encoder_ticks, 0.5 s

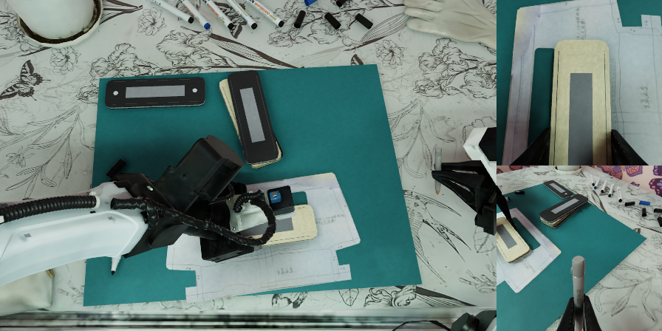R joints -41 84 37 -46 -62 -93, 248 -319 108, 56 68 -47, 77 -63 1, 8. L joints -52 106 53 -7 18 30, 209 -44 23, 4 -57 -82, -100 -8 1, 55. Camera 23 -24 712, 39 -3 -92, -7 -100 0
1580,3000,2474,1523,1338,989,8,1453,3250,2647,1965,2250,2385,55

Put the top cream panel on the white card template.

1580,3000,2474,1523,1338,989,0,1453,3250,2651,1966,2250,2385,78
